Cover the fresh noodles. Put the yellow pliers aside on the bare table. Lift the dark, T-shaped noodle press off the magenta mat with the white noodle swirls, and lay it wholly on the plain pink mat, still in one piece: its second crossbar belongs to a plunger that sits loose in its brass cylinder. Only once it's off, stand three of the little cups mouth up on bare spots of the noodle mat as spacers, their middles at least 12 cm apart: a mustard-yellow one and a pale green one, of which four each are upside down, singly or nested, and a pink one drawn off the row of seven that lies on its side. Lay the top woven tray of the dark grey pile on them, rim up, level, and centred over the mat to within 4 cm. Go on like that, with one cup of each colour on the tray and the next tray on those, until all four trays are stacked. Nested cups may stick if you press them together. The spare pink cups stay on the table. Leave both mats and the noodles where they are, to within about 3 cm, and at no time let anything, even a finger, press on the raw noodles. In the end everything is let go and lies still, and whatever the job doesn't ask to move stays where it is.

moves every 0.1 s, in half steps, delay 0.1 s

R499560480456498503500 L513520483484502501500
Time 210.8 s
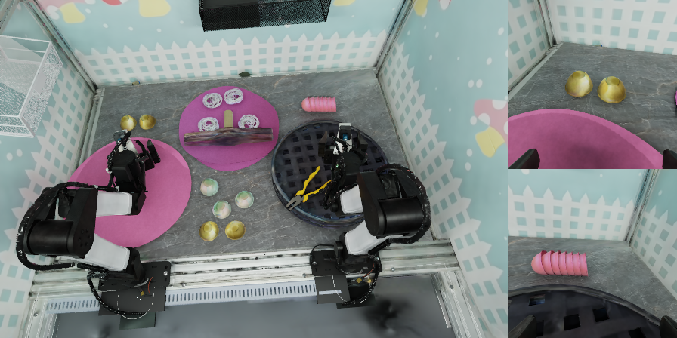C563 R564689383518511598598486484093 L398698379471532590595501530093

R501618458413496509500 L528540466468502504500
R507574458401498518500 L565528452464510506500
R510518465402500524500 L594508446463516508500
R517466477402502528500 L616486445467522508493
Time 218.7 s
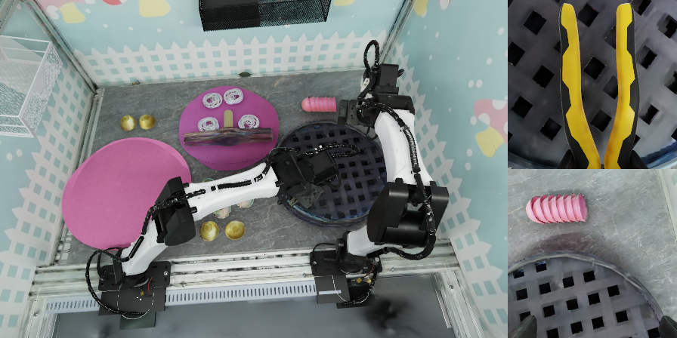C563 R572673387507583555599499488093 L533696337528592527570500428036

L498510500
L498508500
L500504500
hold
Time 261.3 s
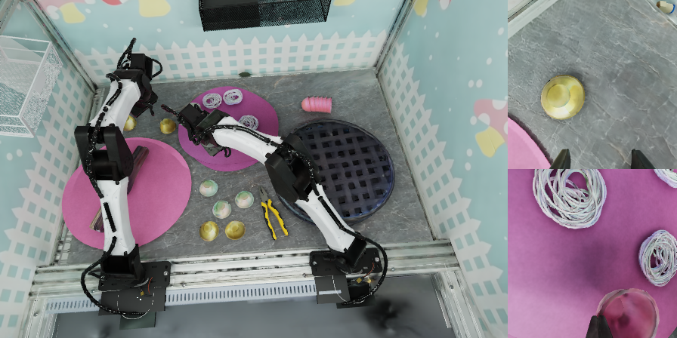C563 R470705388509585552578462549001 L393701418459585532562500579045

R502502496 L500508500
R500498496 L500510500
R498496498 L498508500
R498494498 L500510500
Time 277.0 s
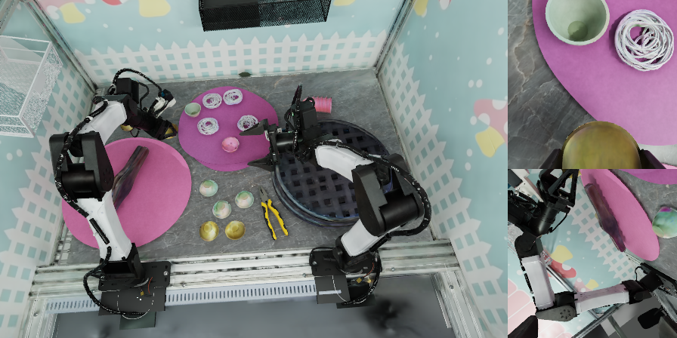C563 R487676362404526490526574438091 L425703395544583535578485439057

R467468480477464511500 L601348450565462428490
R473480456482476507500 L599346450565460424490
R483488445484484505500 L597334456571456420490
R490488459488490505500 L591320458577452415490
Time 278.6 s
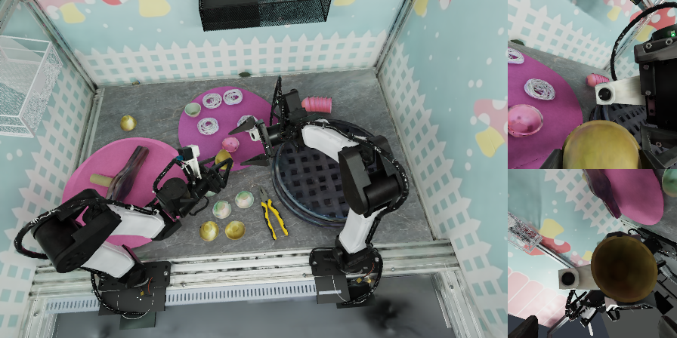C563 R483673359406519472533569435091 L474682358559506581569445454057

L496446504513496485490
L498456500511498489490
L498470502506498492490
L500486502
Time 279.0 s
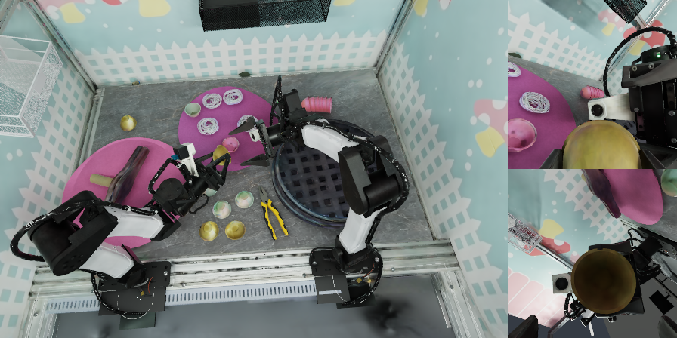C563 R483673358406519472533568435091 L473676358557497582567443452057

L502498502
L504500502
L504500502
hold
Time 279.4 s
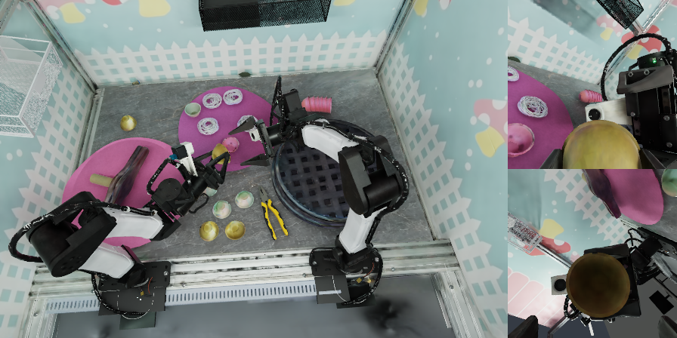C563 R483672359406519472533569435091 L473675358557496582567443452057

L502504500
L502506500
L502506500
L500506500
L500506500
L500506500
L502504500
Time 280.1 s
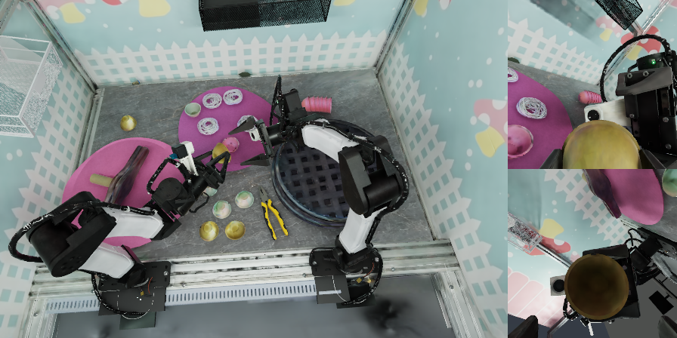C563 R483672359406519472533569435091 L473675359557496582567443452057

L502504500
hold
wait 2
R486500499504502494500
R472498496509504491500
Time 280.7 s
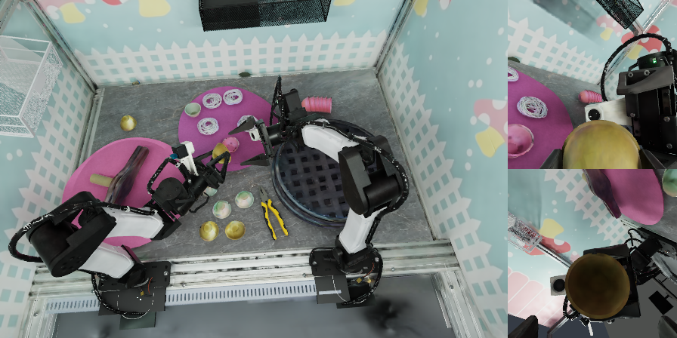C563 R482672359406519472533569436091 L473675359557497582567443452057

R454502491511502491500
R443504488510500493500
R452510501508500495500
R465518512504502496500
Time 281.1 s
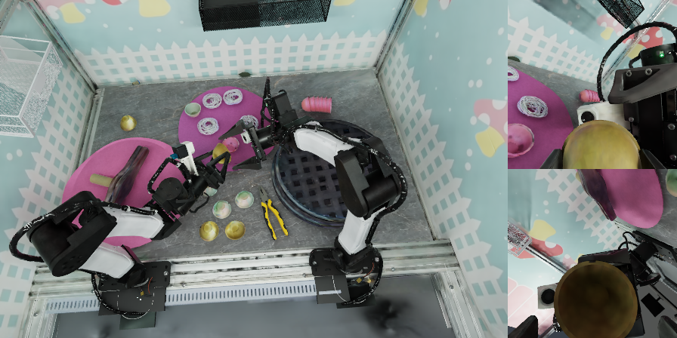C563 R474673354408524470538571440091 L473675359557497582567443452057

R483520521500506496500
R491526519496506496500
R495524514494506496500
R495520512496504496500
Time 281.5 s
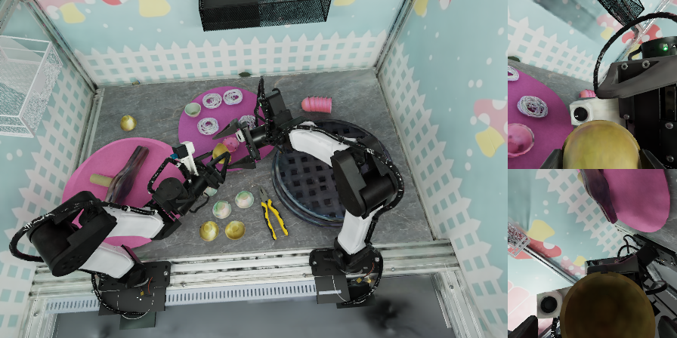C563 R472673356407525471537572441091 L473676359557497582567443452057

R497520510496504496486
R497522510494504496486
R498518508496502498478
R500512506498502498485
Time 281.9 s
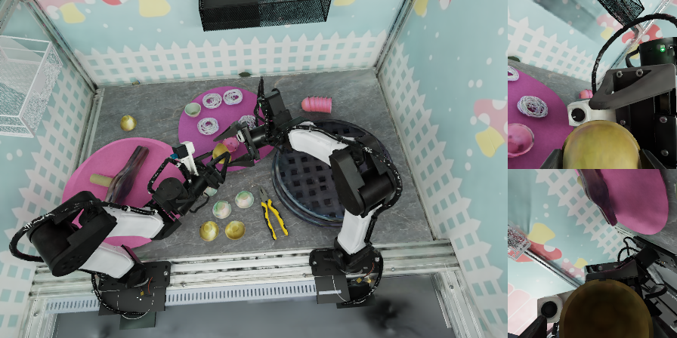C563 R472675357407526472538571440071 L473676359557497582567443452057

R500506502498500500478
R500502500500500500485
R502500500500500500492
R502500500500500500492
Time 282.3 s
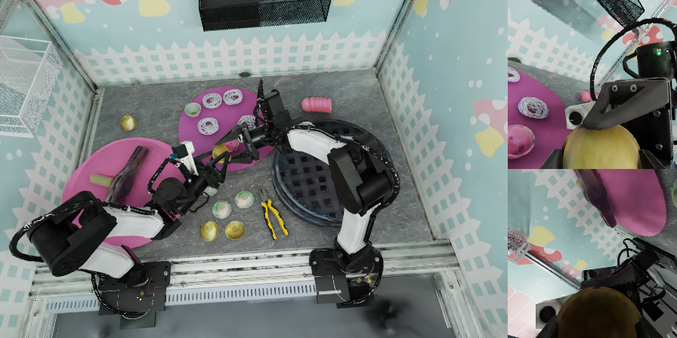C563 R472675357408526472538570440057 L473675359556497583567443452057

R502502500500500500492 L500502498500502500514
L500502498500502500506
L498500498500502500521
L498500498500502500514
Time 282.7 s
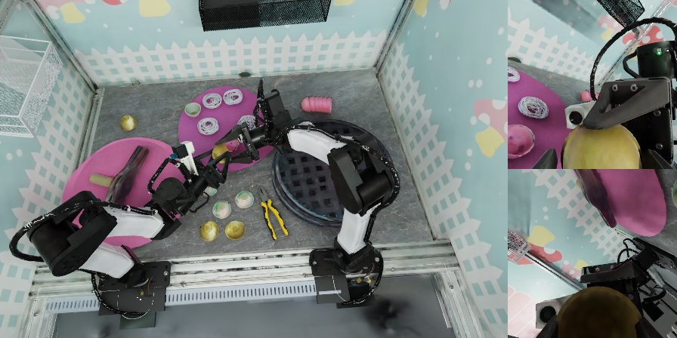C563 R472675357408526472538570440057 L473675359556497583567443452070

R504506494500498498490 L498502500500500500510
R507512486500496496490
R526528504509498491490 L485504481498498502500
R545540523517500483490 L470508464
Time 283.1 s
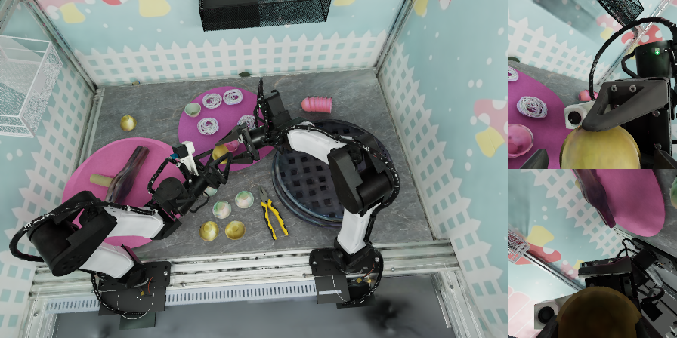C563 R472677356408527471539571441057 L473675359557497582567443452079

R562528566546504477490 L461506451500500502500
R578508603570508470490 L461500450
R593500620591504462490 L474500468
R601506622599500452490 L485504485
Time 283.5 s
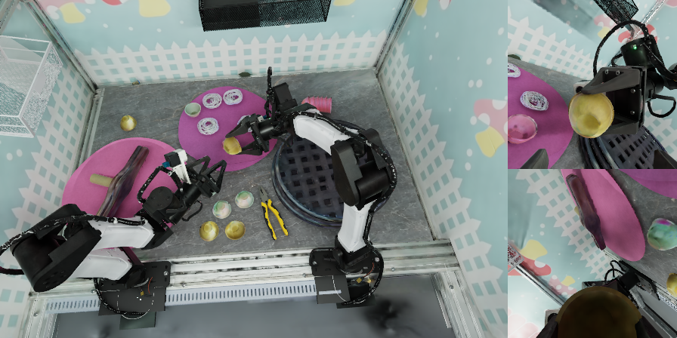C563 R482677372411543488544581461057 L469674351558495581565443450079

R606530627596494442490 L490512497
R612550631592492434490 L490516499498496504500
R616564637587490425490 L490514499498496504500
R620568640585492421490 L490512499
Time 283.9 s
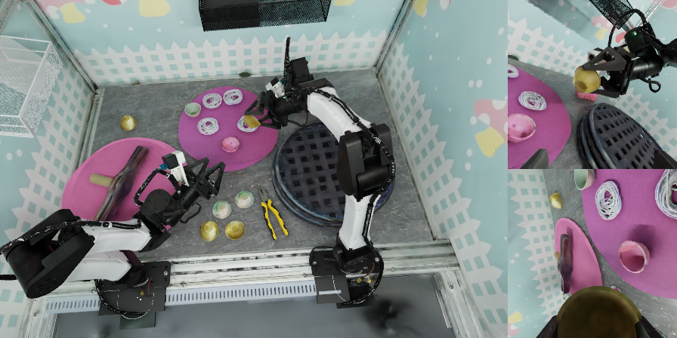C563 R498681395426565515566575500057 L468675350558496581565443450079

R590576636575488416490 L492508500
R562580636567486414490 L494504500
R506582635557482417490 L496502500
R460580628551478423490
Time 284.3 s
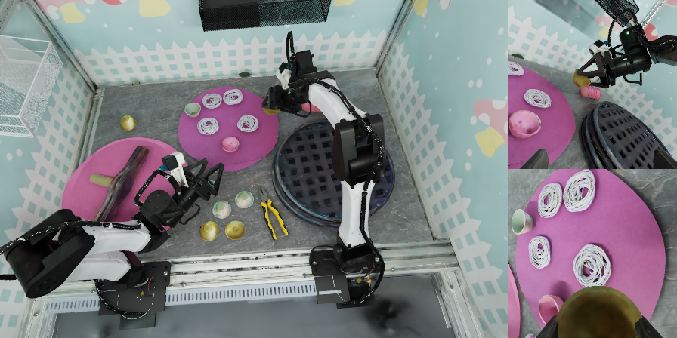C563 R509694416453581536588541523057 L467676351557497582567443452079

R433568610544478435490
R428556596538482444490
R451536575531490460490
R472520560524494471490
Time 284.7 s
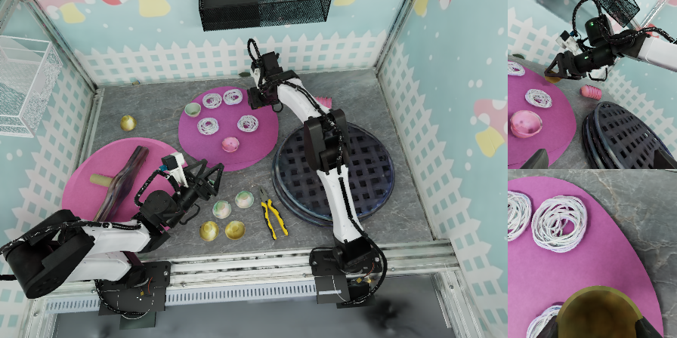C563 R494706432470583548591510540057 L467676350557497582567443452079

R496510530511498481490
R505500514507500486490
R510500503501502490490
R510500501500502492490
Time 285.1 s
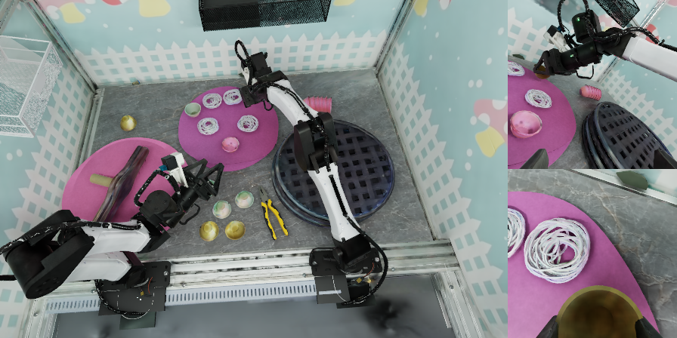C563 R492707436474582552591502542057 L467676350557497582567443452079

R508500500
R508502500
R506502500
hold
